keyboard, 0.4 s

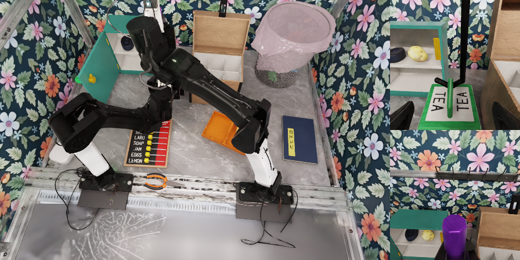R -103 445 588, 2 11 99, 100 -2 -1, 18. L -106 686 587, 1 10 100, 100 1 -1, 89. Camera 878, 0 89 46, 100 0 0

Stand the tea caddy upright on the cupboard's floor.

R> x17
